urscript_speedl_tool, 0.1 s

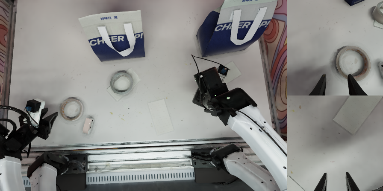R 229 685 112, 15 96 25, 92 -4 -39, 31. L -359 697 53, 28 70 66, 92 0 -39, 39. Camera 773, -1 99 17, 100 1 0

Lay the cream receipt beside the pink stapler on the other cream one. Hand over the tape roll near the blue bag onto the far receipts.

speedl(in_tool([-0.189, -0.217, -0.060, 0.33, 0.12, -1.21]), a=5) # right
rq_move(166) # right
speedl(in_tool([0.000, 0.000, 0.000, 0.00, 0.00, 0.00]), a=5) # left
rq_move(145) # left
